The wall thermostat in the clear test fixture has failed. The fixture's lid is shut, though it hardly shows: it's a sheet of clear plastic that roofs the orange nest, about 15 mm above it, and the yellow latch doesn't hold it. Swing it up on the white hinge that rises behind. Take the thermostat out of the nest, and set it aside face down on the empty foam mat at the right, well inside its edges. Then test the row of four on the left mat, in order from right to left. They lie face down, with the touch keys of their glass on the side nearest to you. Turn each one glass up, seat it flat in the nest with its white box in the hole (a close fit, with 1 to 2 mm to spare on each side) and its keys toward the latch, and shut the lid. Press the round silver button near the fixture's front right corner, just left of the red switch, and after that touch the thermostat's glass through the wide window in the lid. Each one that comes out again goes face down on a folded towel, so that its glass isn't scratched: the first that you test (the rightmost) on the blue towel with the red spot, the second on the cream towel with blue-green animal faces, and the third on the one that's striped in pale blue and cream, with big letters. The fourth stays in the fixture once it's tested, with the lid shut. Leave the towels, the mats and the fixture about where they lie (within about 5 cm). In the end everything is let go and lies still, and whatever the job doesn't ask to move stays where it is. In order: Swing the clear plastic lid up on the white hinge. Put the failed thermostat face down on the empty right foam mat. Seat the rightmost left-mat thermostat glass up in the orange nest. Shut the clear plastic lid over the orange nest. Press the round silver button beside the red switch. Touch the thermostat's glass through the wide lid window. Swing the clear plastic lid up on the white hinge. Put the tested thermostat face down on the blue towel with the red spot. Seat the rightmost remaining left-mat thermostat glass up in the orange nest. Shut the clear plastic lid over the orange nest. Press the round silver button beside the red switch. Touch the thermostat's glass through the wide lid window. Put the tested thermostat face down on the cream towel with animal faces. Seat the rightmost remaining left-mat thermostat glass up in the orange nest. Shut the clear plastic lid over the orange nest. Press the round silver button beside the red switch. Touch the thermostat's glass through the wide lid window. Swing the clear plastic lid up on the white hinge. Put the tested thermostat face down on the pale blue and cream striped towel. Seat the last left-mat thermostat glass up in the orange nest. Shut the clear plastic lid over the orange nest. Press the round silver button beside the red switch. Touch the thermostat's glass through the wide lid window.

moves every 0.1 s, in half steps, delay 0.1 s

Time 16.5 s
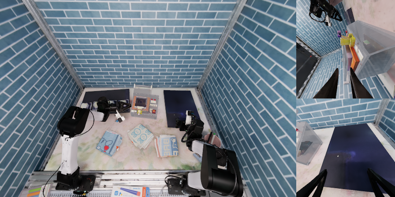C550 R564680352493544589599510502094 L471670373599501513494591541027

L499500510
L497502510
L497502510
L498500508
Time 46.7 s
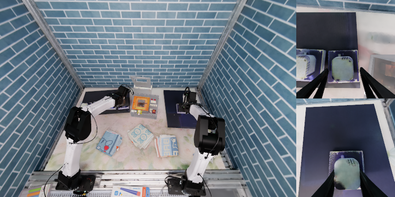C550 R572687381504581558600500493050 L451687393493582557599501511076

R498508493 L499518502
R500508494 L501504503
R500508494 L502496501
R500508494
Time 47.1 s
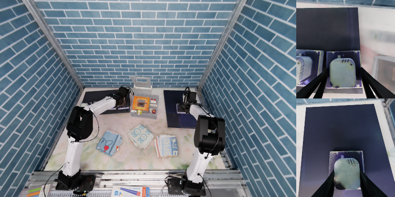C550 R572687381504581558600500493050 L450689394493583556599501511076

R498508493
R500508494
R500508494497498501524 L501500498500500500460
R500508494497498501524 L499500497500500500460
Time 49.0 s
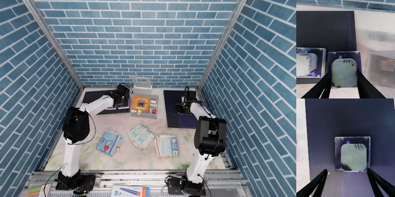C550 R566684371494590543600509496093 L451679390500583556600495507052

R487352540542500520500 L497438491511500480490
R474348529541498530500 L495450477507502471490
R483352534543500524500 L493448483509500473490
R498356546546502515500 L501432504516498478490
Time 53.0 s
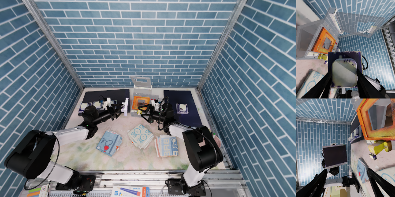C550 R485656352408511537513599503093 L465650354584503555513402486052

R480378517546508527500 L513434494519502473490
R489384515544508525500 L508438496519500479490
R492386518544508521500 L506450500518500485490
R494386519542508520500 L504458499514498488490
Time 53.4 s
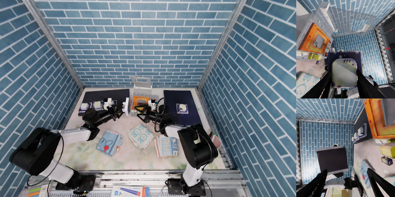C550 R480655351407507537509599504093 L466646353584495553505402483052

R494386519543508518500 L504464501514498490490
R491384520543508518500 L503466503511498491490
R497384522544506519500 L501468504511498491490
R497384522544506519500 L501468504511498493490
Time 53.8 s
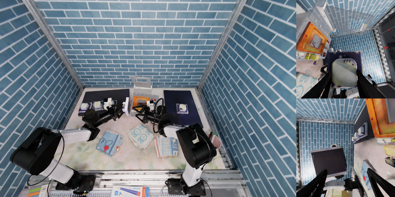C550 R478655351408507537509599504093 L467645353585493553503402482052

R499386523543506518500 L501470504511498493490
R500384519543506518500 L501476504508498494490
R502382520544506519500 L501482504508498496490
R506384519543506518500 L501488504
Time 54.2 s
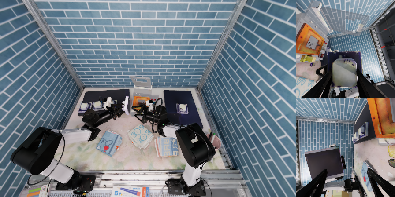C550 R477656351408507538509599504093 L467642352584489553500402478052

R506384519543506518500 L501492504
R506384519543506518500 L501494504
R506384519543506518500 L501496503
R508390515541506517500
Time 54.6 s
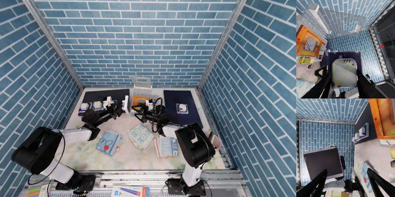C550 R476653353408505539508599507093 L467641353584487553500403477052

R510408508535504516500
R510426501529504514500
R509442499522502509500
R504460499517502507500
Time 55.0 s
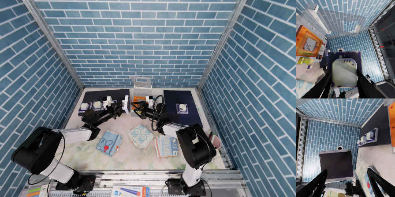C550 R477644354408496540504598518093 L467641353584487553500403477052

R504476501509500505500
R504492501
hold
R500506500
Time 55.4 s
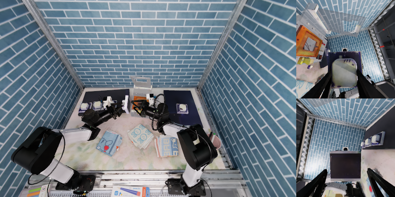C550 R477640354409491540501597524093 L467641353584487553500403477052

R498508499
R498508499
R498508499
R498508499
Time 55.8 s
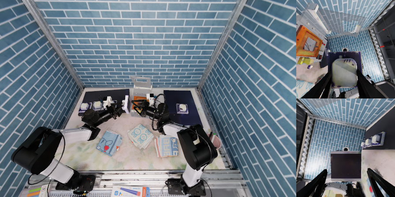C550 R477640354409492540501597523093 L467641353584487553500403477052

R498508499
R498508499
R498508499
R498508499
R498508499
R500508500
R500506500
R500506500
R500506500
R493502502
R487500502
R486500504
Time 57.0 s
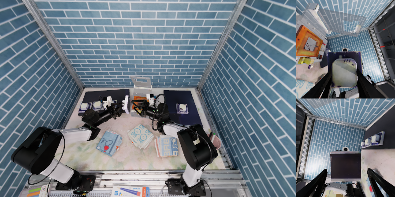C550 R477641354409492540501598522093 L467641353584488553500403477052

R482498503
R479500501498498499500
R474502502
R478504503
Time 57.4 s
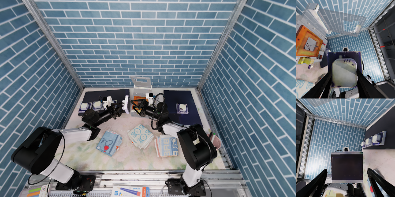C550 R475639354408492539501597522093 L467641353584488553500403477052

R482506505
R486506504
R490506505
R492504504
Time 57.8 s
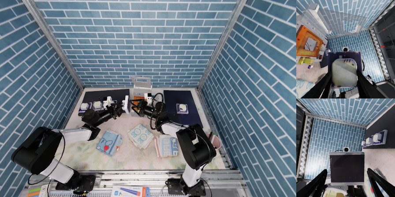C550 R474640354408493538501598521093 L467641353584488553500403477052

R492504504
R492504504
R492502504
R495502503
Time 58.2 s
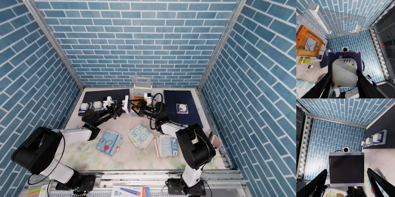C550 R473640354408493539501598521093 L467641353584488553500403477052

hold
hold
hold
hold
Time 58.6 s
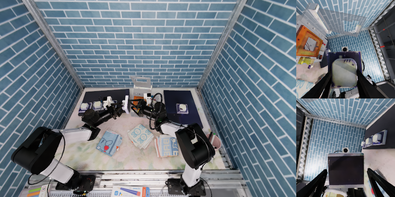C550 R473640355408493539502598521093 L467641353584488553500403477052

R499498497
R497498497
R491498495
R486498491
R489498494
R489498494
R491498495
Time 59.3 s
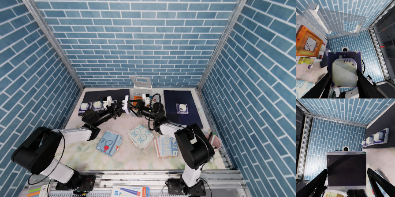C550 R471640353408493539501598521093 L467641353584488553500403477052

R491498495
R493498496
hold
hold
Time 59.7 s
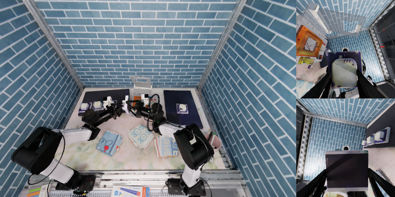C550 R469640353408493539501598521093 L467641353584488553500403477052

hold
hold
R500498500500500500460
R500498500502500501460
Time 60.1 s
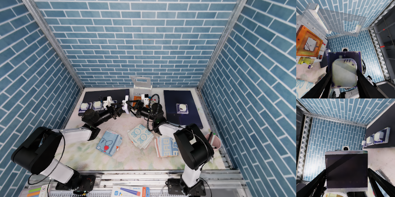C550 R469641353408493539502598521086 L467641353584487553500403477052

R500498500502500501460
R500498500500500500460
R500498500500500500460
hold
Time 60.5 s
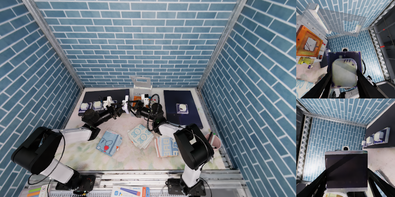C550 R469640353408493539502598521087 L467641353584487553500403477052

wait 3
L500500500500500500516
L500500500500500500516
L500500500500500500514
R501490498 L500504500
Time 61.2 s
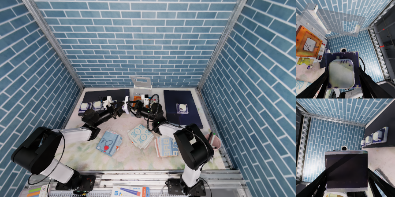C550 R469642353408495539503598519087 L467640353584487553500403476066

R501488498 L500504500
R501488498 L500504500
R501490498 L500504500
R501490498 L500504500
R509490499 L492504499
R517490499 L483504501
R532492500504502499490 L468502502501500503500
R547492498506502496490 L456500505505500504500
R551498504504508482490 L456492511518502510500
R547502505504512470490 L468482513530506516500
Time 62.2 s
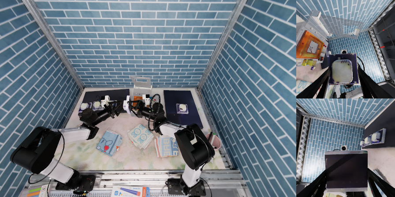C550 R473642354409497542506598520087 L461640356583487555502403474066

R536510505503514457490 L480474517542510520500
R530520512502516450490 L486470523550510522500
R529526520501520446490 L488480525548510526500
R532532523499522445490 L488486525548508526500
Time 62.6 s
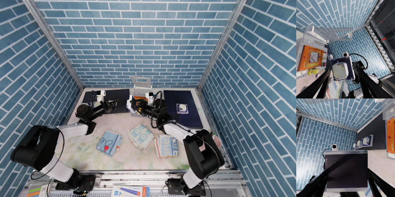C550 R477642356413513548527594522087 L458634360585482549509412453066

R534534519498524442490 L489486526550508527500
R531532514498522442490 L491490529550508529500
R530528512500522443490 L495492530550508529500
R532522512501522444490 L498492531548508528500
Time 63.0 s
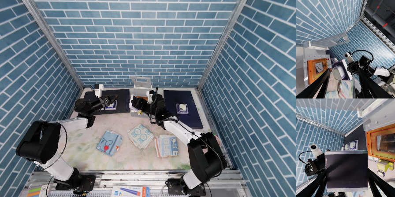C550 R481647360426536557553583517087 L456628365589480542517431430066

R533518515501522444490 L502498532546506527500
R532518519501522444490 L505506535543506529500
R531522523500522443490 L509510539541506528500
R530536524498524442490 L510512541541504528500
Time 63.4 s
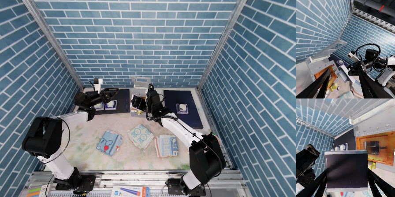C550 R483646363443550566574566514087 L457623371592480533522456413066

R528550524494526439490 L512514542539504528500
R531556523493526439490 L514516542539504528500
R530550524493526439490 L517518544539504528500
R531542527494528439490 L519518544539504529500
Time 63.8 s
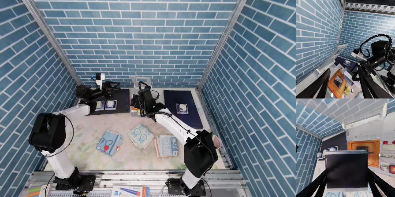C550 R484650368465562570590544505087 L460619377595483527525484404066

R533536528496528440490 L521522545537504529500
R534538526496528440490 L519522546537504529500
R535540522496526442490 L523526545535504528500
R536542520496526446490 L526530542535504528500
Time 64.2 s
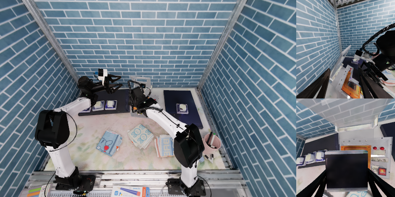C550 R485653373489567574598520496087 L462615384596487523525514404066

R535536509495520458490 L520536530519504521500
R534536507495516469490 L517538526517504520500
R532532506495512477490 L515538526513504519500
R527530509497510482490 L514532528513504519500
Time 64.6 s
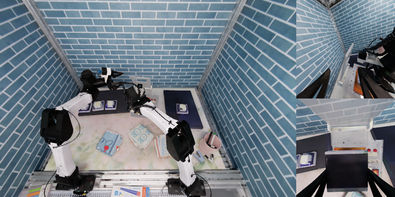C550 R487656375503568573599506490087 L465614388597492521522534409066

R521528507497510484490 L513534519506504515500
R521528507497508489490 L512536516502504513500
R518528508497508491490 L512538516500504513500
R518528508499506491490 L512534521502504513500
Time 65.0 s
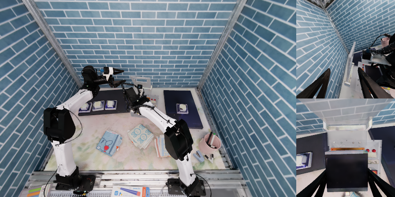C550 R487658376506568573599503489087 L466613391598495520520545413066

R518530510499506491490 L511534518500504513500
R520532511498506493490 L510534514499504510500
R520534511496508492490 L509536511495504509500
R523536507496508492490 L506538508491504508500
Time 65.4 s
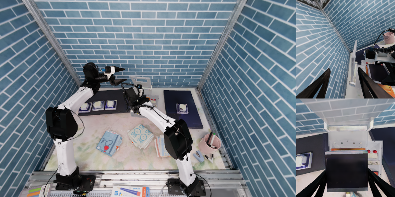C550 R487658377506567574599503490087 L467613393598497520518553417066

R522534505496508492490 L504538506487504506500
R522528505496508492490 L503536503486504504500
R522526503496508492490 L504534501484504503500
R524528504496508492490 L504534501485504501500
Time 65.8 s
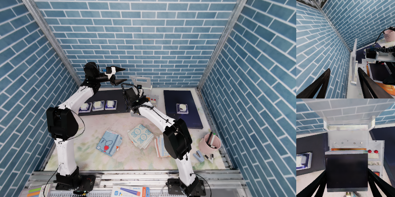C550 R487660377506567574599502490087 L467614394598499520517554418066

R520524502496506492490 L503530503487504502500
R517520499497506495490 L502520501489504501500
R511512499 L503510499494502500500
R505508497
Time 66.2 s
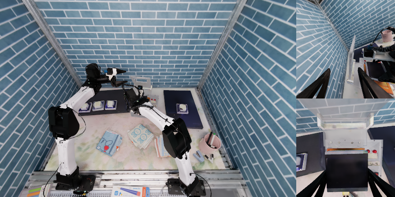C550 R489662377510568573599499487087 L468618394598501518515549414066

L501492498
L499492497
L499492497
L498492499
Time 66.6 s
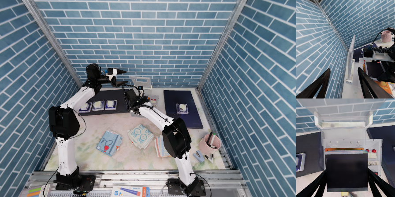C550 R489663377510568573599499487087 L468618394598501518515549414066

L498494499
L498494499
L498494499
L498494499
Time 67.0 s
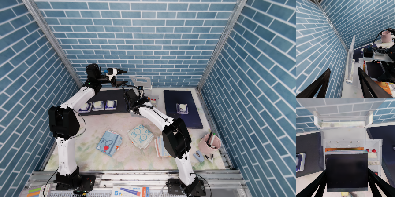C550 R489663377511568573599499486087 L468618394598501518515549414066

L498496499
hold
hold
hold
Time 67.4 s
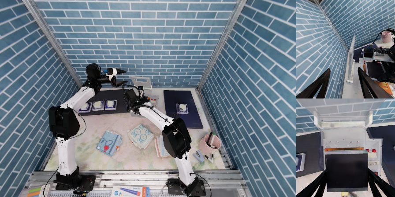C550 R489663377511568573599499486087 L468618394598501518515549414066

R499500502
R499502504
R496508507501500503490
R492510510503502503490
R492510512
R492512512
R494510511
R495504509
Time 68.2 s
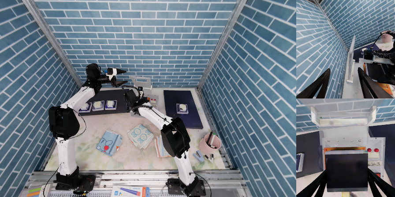C550 R489665378511568572599499486087 L468618394598501518515549414066

R496502507
R496500507
R496498505
R498498506
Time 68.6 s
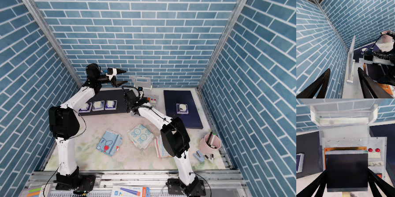C550 R488666378511568573599500486087 L468618394598501518515549414066

R498498506
R498500506
R499500504
hold
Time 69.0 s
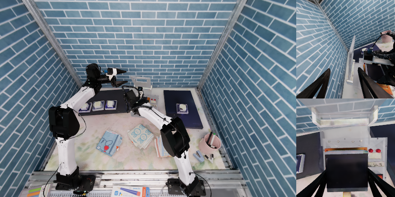C550 R488666379510567573599501486087 L468618394598501518515549414066

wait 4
R500502500
R502506501498500499490
R501510503
R501514503497500497490
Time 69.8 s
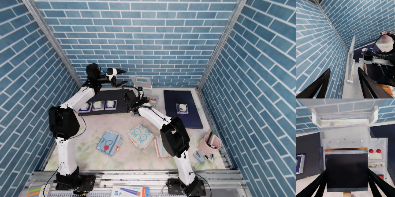C550 R488666379510567573599501485087 L468618394598501518515549414066

R500516500
R500514500497500497490
R502516501
R502520501495502496490
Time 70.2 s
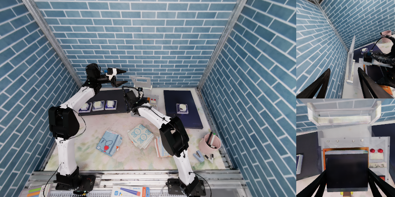C550 R488668379511567573599500485087 L468618394598501518515549414066

R504526501493502496490
R506522500493502496490
R506516500495500496490
R505516497493500496490
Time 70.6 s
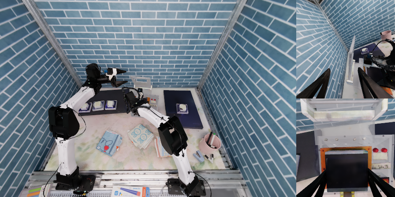C550 R488671380512568573599499484087 L468618394598501518515549414066

R505518497493500496490
R507524498493500496490
R507526498491500495490
R505528497491500495490
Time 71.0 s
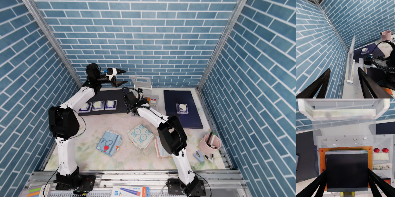C550 R488671380512568573599499484087 L468618394598501518515549414066

R507532498491500495490
R507538498489500494490
R507542498489500494490
R507548498488500492490
R507554498488500492490
R500500500500500500490
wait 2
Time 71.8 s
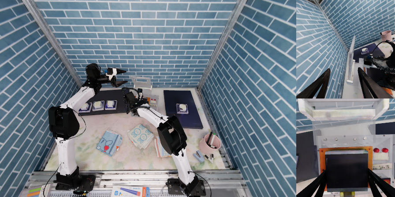C550 R488671380513567573599498484087 L468618394598501518515549414066

hold
R500502500500500500514
R500502500500500500508
R500502500500500500507
R501506496
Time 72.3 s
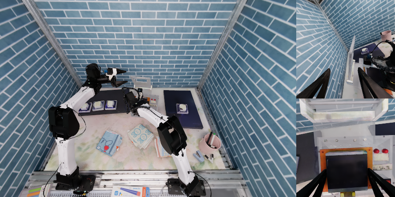C550 R488671381513566574599500483093 L468618394598501518515549414066

R500508494
R500508494
R500508494
R500508494
R500496494 L505500497506500502500
R502484494500500500500 L512502495510500503500
R502452494506500506500 L523504493523500506500
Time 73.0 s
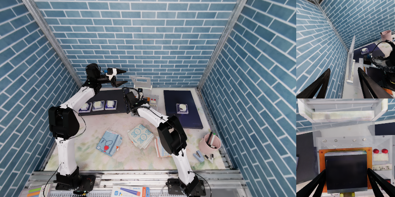C550 R489671381513567573599498483093 L468618394598501518515551415066

R500422494513498511500 L535504488535500507500
R500400487513498513500 L547502484544500508500
R497382482513498513500 L549500484550500508500
R500400466500496506500 L537496489546498507463
